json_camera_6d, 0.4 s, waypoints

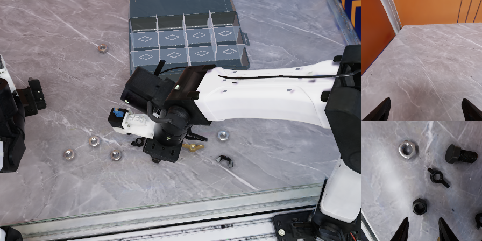R -47 58 717, -27 40 88, 25 -85 47, 40. L -391 -78 760, -37 -56 74, 93 -24 29, 95. Camera 706, 0 -49 -87
{"right": {"position": [-0.047, 0.058, 0.717], "rotation": [-0.932, -0.340, -0.126, 0.247, -0.850, 0.466], "gripper": 0.040}, "left": {"position": [-0.391, -0.078, 0.760], "rotation": [-0.013, -0.791, -0.611, 0.928, -0.237, 0.287], "gripper": 0.095}}

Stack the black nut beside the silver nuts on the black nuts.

{"right": {"position": [-0.051, 0.061, 0.719], "rotation": [-0.931, -0.340, -0.134, 0.244, -0.851, 0.465], "gripper": 0.040}, "left": {"position": [-0.391, -0.078, 0.760], "rotation": [-0.013, -0.791, -0.612, 0.928, -0.237, 0.287], "gripper": 0.095}}
